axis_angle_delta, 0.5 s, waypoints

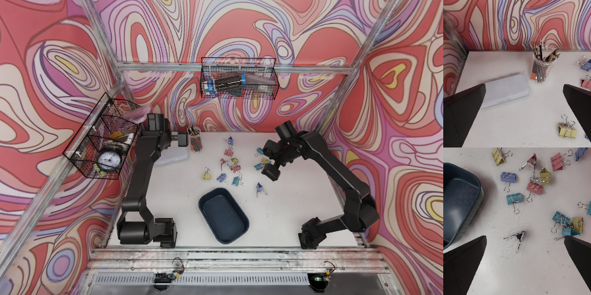R 247 -122 232, 22 38 -90, 86 -50 0, 86. L 353 311 285, 76 2 -64, 1 -100 -1, 86. Camera -206 81 883, 64 0 -76, 1 -100 1

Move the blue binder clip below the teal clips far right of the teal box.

right position: -1.1 0.6 -15.8; rotation: -0.62 0.52 -0.58 32.0
